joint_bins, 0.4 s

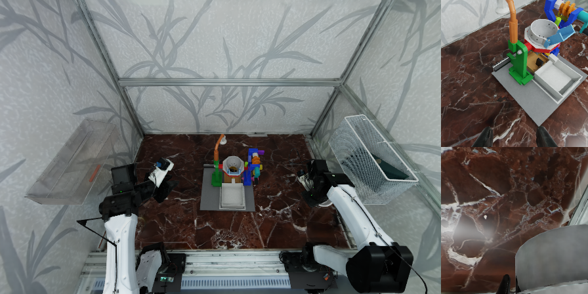R joints -1 68 56 -67 16 -22, 216 -351 139, 16 -27 -95, 31 -90 31, 7. L joints 15 51 60 -57 44 38, 237 242 278, 63 -56 -54, -67 -74 -1, 37. Camera -111 61 894, 64 -1 -77, -1 -100 0

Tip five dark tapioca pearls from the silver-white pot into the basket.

110 156 121 119 126 98 0 128 128 128 128 128 128 103
